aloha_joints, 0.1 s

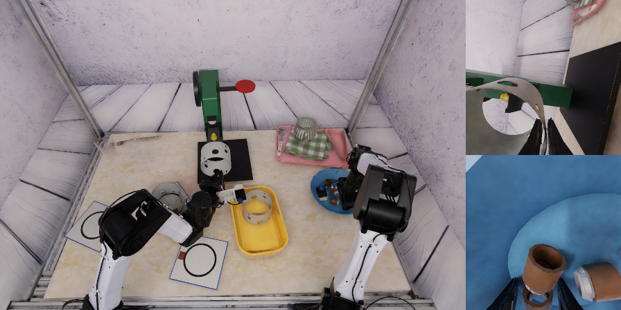R joints -20 120 84 -55 0 -109, 361 -449 19, 0 -3 -100, 100 -5 0, 39. L joints -45 124 50 69 -27 75, 424 1 121, 95 -30 -2, -8 -17 -98, 5. Camera -133 -49 875, 65 0 -76, -2 -100 -2
[-0.784, 2.164, 0.881, 1.210, -0.475, 1.311, 0.06, -0.352, 2.092, 1.462, -0.957, -0.008, -1.897, 0.44]

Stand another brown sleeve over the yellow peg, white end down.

[-0.771, 2.192, 0.900, 1.210, -0.463, 1.315, 0.00, -0.352, 2.092, 1.462, -0.957, -0.008, -1.897, 0.12]
